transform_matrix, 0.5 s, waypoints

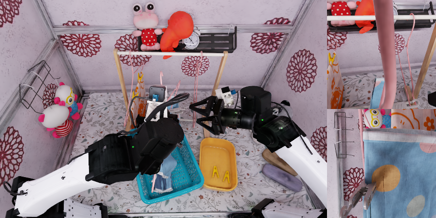R 259 -54 387, 42 83 -37, -3 -39 -92, 76. L 211 57 481, 96 -20 -20, -20 -98 2, 5. Camera -130 61 886, 64 -1 -77, -2 -100 -1
right matrix: 0.905 -0.035 0.423 0.259 -0.403 -0.390 0.828 -0.054 0.136 -0.920 -0.367 0.387; gripper: 0.076
left matrix: 0.196 -0.198 0.960 0.211 -0.018 -0.980 -0.198 0.057 0.980 0.022 -0.196 0.481; gripper: 0.005

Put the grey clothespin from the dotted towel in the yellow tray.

right matrix: 0.911 -0.046 0.409 0.257 -0.390 -0.414 0.822 -0.055 0.132 -0.909 -0.395 0.381; gripper: 0.075
left matrix: 0.207 -0.214 0.955 0.210 -0.038 -0.977 -0.211 0.054 0.978 0.008 -0.210 0.475; gripper: 0.000
